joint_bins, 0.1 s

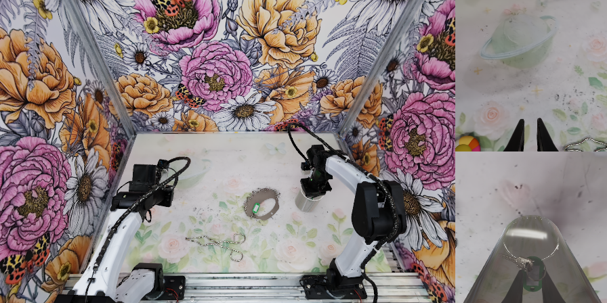R joints 4 103 73 -62 0 -4, 316 -283 69, -1 -1 -100, 13 -99 0, 20. L joints -2 59 50 -44 5 8, 276 277 175, 59 -12 -80, -20 -98 0, 14. Camera -138 58 886, 65 0 -76, 0 -100 0

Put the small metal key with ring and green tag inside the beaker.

128 128 127 129 128 128 40 128 128 128 128 128 128 40
